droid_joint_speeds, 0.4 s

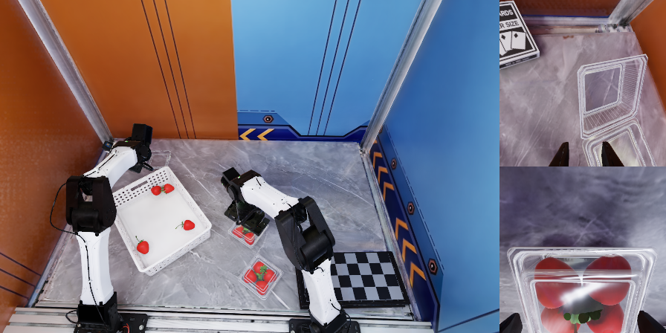R joints 37 117 90 -64 0 70, 309 -75 55, 0 -1 -100, -54 -84 1, 93. L joints -1 132 110 -38 -34 -75, 555 383 99, 44 55 -71, 90 -26 35, 27. Camera -141 -108 920, 64 3 -77, 3 -100 -1

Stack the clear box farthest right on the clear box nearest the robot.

[0.00, 0.00, -0.01, 0.01, 0.00, 0.00, 0.00, 0.00, 0.00, 0.00, 0.00, 0.00, 0.00, 0.72]
